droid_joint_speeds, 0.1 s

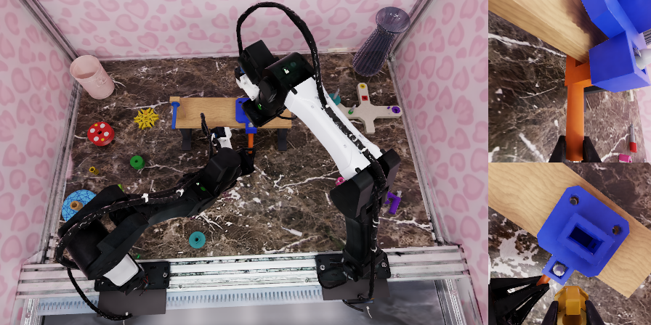R joints 33 120 125 -80 2 0, 385 -59 196, 21 13 -97, 54 -84 0, 23. L joints -49 102 46 27 -9 -60, 327 -33 88, 67 -54 -50, -3 -70 72, 13. Camera 5 -2 879, 34 -1 -94, -4 -100 0

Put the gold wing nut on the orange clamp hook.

[0.04, 0.07, 0.02, 0.05, 0.01, 0.05, 0.88, 0.00, 0.00, 0.00, 0.00, 0.00, 0.01, 1.00]
